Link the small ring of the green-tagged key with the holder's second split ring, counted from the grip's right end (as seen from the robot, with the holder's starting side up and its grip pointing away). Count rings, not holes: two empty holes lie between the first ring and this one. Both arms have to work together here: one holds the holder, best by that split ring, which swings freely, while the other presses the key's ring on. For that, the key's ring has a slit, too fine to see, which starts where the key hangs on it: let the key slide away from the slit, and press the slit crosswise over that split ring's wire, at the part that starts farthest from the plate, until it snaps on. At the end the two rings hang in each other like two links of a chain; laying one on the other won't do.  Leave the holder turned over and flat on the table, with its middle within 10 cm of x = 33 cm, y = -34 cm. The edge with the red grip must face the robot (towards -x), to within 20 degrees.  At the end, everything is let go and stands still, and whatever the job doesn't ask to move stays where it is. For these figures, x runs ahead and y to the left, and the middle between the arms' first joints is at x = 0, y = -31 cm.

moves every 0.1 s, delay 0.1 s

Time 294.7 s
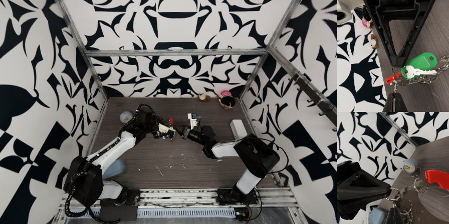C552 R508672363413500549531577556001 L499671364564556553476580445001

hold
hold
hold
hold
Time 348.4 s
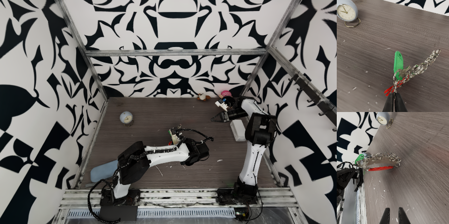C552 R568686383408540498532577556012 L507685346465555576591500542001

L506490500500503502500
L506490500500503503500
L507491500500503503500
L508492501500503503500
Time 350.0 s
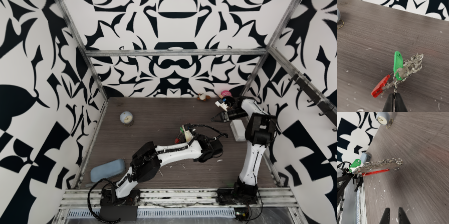C552 R568686383408540498532577556012 L524680349471555578593498536001

L511502511500502503500
L511502513500502503500
L507502509500501503500
L505502510
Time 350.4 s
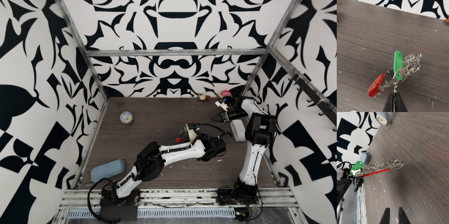C552 R568686383408540498532577556012 L529681351472555579594499534001

L504501511
L504501512
L500501510
L499501510500500503500
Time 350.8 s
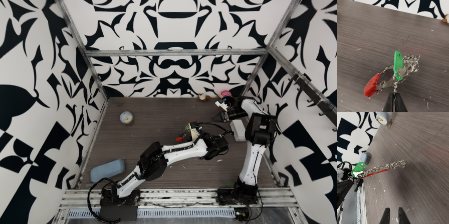C552 R568686383408540498532577556012 L532681353473555579594499534001

L499501510
L501502511
L502502511
L500502509
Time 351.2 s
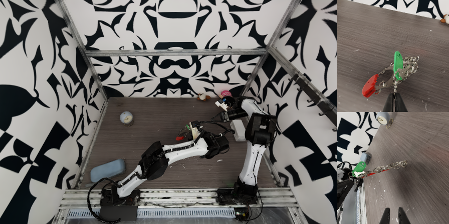C552 R568686383408540498532577556012 L533681354473555579594499533001

L497501507
L495500506
L495500506
L495500506
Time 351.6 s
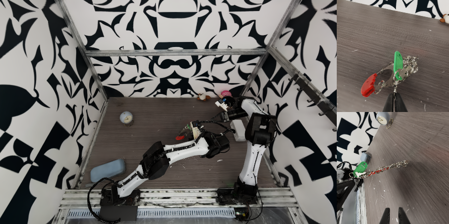C552 R568686383408540498532577556012 L534682355473555579594500533001

L495500506
L496500505
L498500503
hold
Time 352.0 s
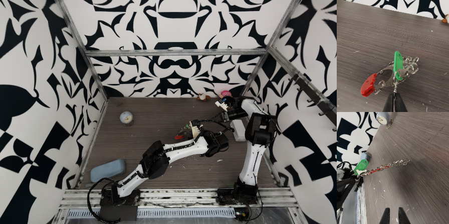C552 R568686383408540498532577556012 L533682356472555578594501534001

hold
hold
hold
hold
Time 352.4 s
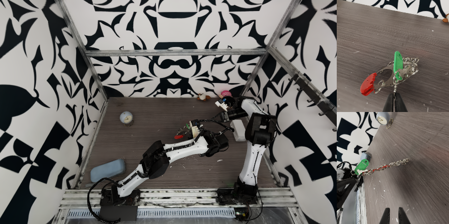C552 R568686383408540498532577556013 L533682356471555578594502534001

hold
L501499503501501500500
L502500506
L503501508
L504501510501501499500
L505502511
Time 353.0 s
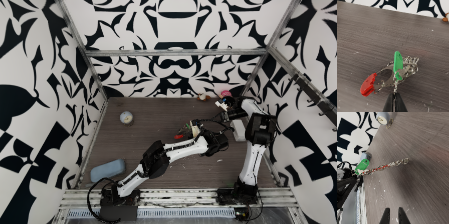C552 R568686383408540498532577556013 L533682357471555578595503532001

L505501512501501498500
L506500512501502497500
L506500511501502497500
L506501510501501497500
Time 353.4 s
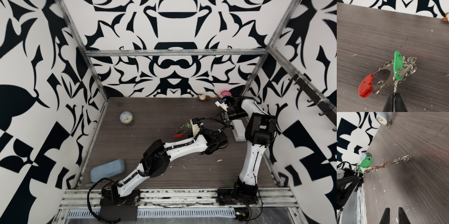C552 R568686383408540498532577556013 L533683360472555579595504531001

L506503510
L506504510501501498500
L506503510
L505504509
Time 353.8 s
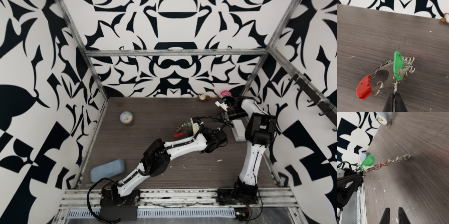C552 R568686383408540498532577556013 L534684362472555579595504530001

L505504509501500497500
L505505509501500497500
L504505509501500497500
L504505509501500497500
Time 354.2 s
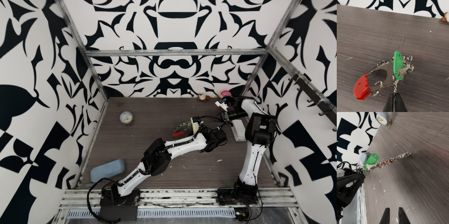C552 R568686383408540498532577556013 L534686364472555579595505530001

L504506509501499496500
L503508508500499497500
L503509508
L503508507501499497500
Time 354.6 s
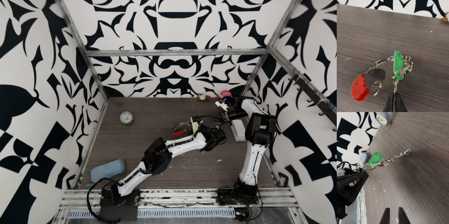C552 R568686383408540498532577556013 L534688366472554579595505531001

L504507506501499496500
L504507506501499496500
L504508505501499496500
L503509504501498497500
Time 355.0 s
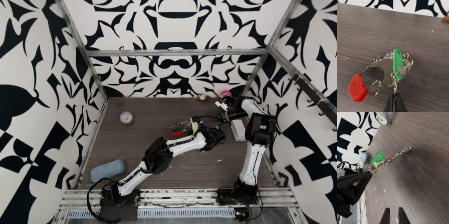C552 R568686383408540498532577556013 L535689367471554579595505531001

L502510504501498497500
L501511503501497497500
L501509503502497496500
L501508503502497496500
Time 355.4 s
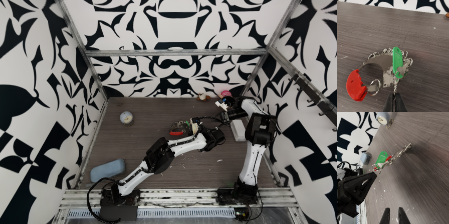C552 R568686383408540498532577556013 L535693367470555578595506532001

L501507504502497496500
L500509504502496496500
L500509504502496496500
L500508504503496496500
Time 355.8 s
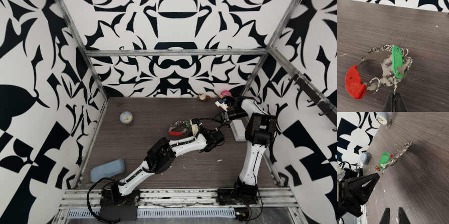C552 R568686383408540498532577556013 L534696367469555578594506533001

L501506504503497496500
L501505504503497496500
L501505504503497496500
L501504504503497497500
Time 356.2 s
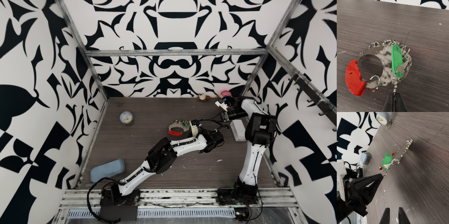C552 R568686383408540498532577556013 L534699367468555577593506535001

L501501504503497497500
L501498504504498496500
L501496504504498496500
L500495503503498497500
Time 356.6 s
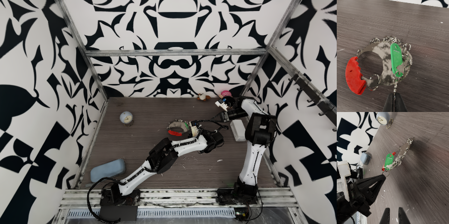C552 R568686383408540498532577556013 L535700368467555577593505536001

L499495503503498497500
L500496503503498497500
L500496503502499498500
L500497501
